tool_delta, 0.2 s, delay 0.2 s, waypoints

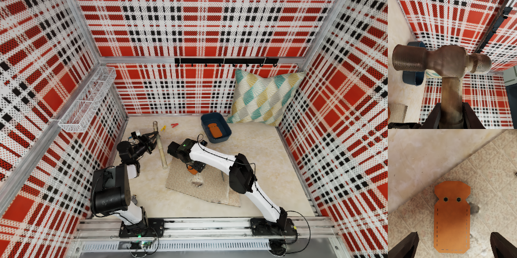R 24 801 436, 27 89 36, 78 1 -63, 82. L -188 662 514, 64 -2 77, -7 -100 4, 21. Camera 884, 1 76 64, 100 -1 0

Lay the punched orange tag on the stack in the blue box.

R502505507496505499501 L500500500500501500479
